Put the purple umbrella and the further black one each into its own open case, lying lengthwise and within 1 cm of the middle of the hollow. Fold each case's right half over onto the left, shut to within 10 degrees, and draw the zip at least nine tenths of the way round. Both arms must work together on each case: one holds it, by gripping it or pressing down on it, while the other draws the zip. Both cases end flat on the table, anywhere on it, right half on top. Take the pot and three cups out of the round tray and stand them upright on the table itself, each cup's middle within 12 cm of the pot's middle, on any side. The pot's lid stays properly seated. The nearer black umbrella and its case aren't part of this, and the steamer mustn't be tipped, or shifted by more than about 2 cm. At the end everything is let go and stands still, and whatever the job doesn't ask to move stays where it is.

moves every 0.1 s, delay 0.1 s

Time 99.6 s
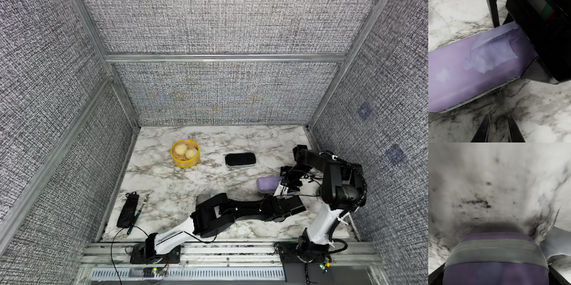C550 R588721361476597497502498400083 L574715341527572563592499461020

L497502503502495501500
L497503502502496501500
L495507501502497502500
L495510500501498503500
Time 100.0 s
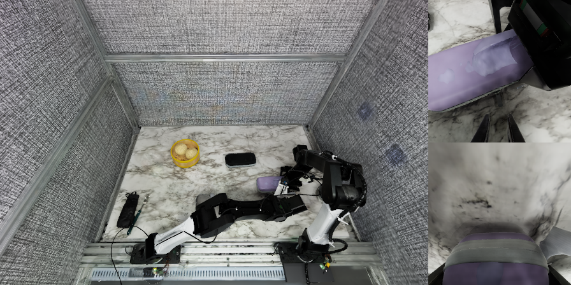C550 R588721361475597498501498400083 L575713342527571565593498464020

L496509500500499503500
L496508499
L498502500
L500498500
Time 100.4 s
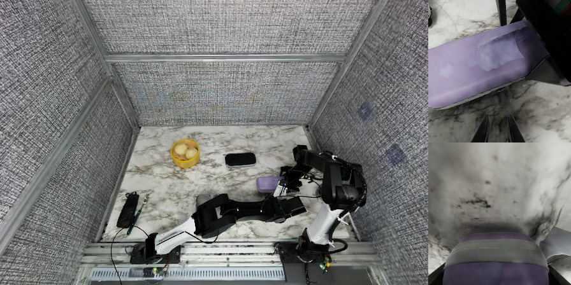C550 R588721361475597498500498400083 L573716341523572566594501465020

L501498500
L501498500
L501498500
L501498500
L501498500
L501498500
L501498500
L501498500
L502498500
L504498499
L506498498
L506500498
L505507500
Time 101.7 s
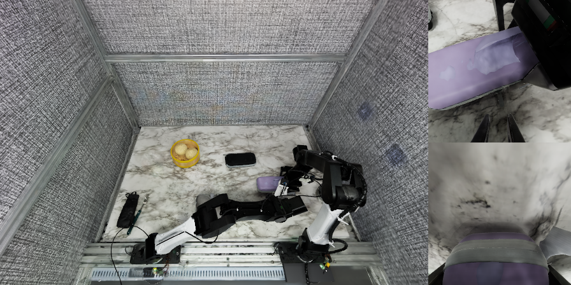C550 R588722361475597498500498400083 L575714342525571566594500465020

L502514504
L502519510
L503521515
L504519515
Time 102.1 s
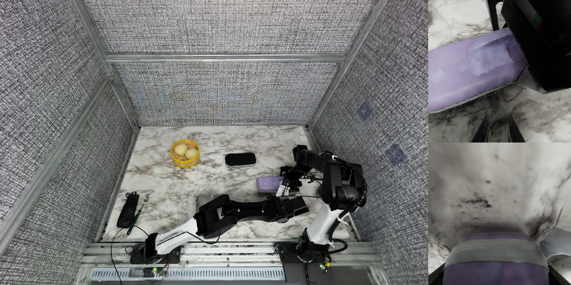C550 R588722361475597498500498400083 L576716342525571566594500465020

L503516517
L502511513
L503506509
L503505505
